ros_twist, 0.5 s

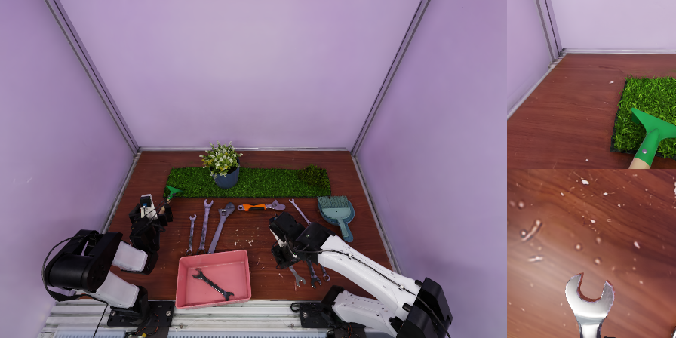R 151 -156 113, 20 15 -97, 45 -89 -4, 12. L 344 335 115, 95 28 -14, 27 -96 -12, 93. Camera -132 -65 886, 65 1 -76, 1 -100 -1

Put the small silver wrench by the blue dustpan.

right_twist: {linear: {x: 0.032, y: -0.100, z: -0.030}, angular: {x: -0.03, y: -0.03, z: -0.17}}
right_gripper: {position: 0.000}
left_twist: {linear: {x: 0.000, y: 0.000, z: 0.000}, angular: {x: 0.00, y: 0.00, z: 0.00}}
left_gripper: {position: 0.093}
